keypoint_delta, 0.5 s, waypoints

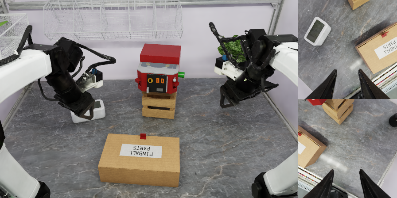R 250 467 636, -22 91 36, 85 0 53, 60. L -206 500 623, 19 94 28, 79 3 -62, 48. Camera 678, 0 58 81, 100 0 0

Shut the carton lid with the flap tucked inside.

R500500500496500498504500502 L468479487517493514487496512
